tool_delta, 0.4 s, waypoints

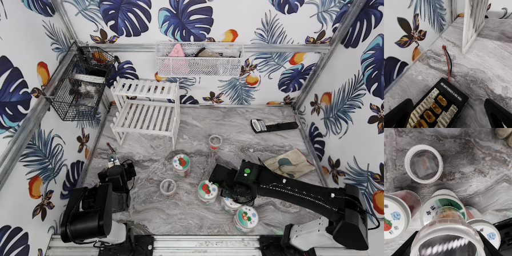R 174 753 277, 12 96 24, 93 -3 -36, 70. L -344 834 430, -42 43 80, 90 10 42, 94. Camera 892, 0 78 62, 100 0 0

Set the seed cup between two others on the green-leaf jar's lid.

R502496504503500500496
